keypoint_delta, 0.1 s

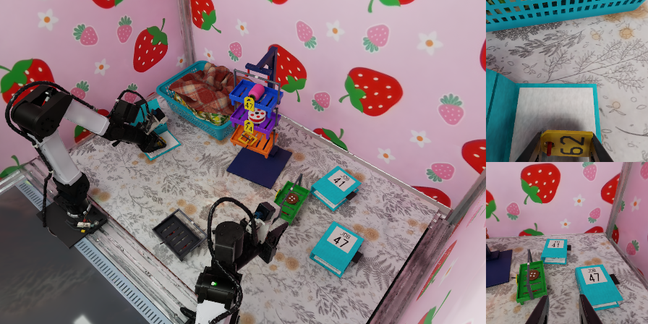R 81 797 492, 71 17 68, 69 0 -72, 29. L -308 997 957, 55 72 42, 61 0 -79, 42. Camera 1025, -1 76 65, 100 1 0

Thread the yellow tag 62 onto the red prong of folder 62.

R500500500497500503503500497 L503504503498500504505500496
